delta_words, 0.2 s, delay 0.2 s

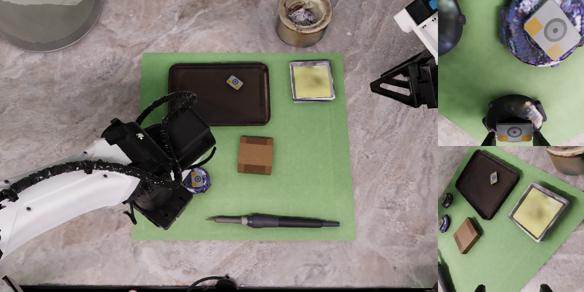R 245 735 349, -76 62 18, 58 54 60, 39. L -101 827 180, -1 100 0, 79 0 -61, 30. Camera 859, -1 95 32, 100 1 0

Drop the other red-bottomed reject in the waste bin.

R open 1 L right 4 up 14 away 3 tipaway 2 tipright 2 open 12
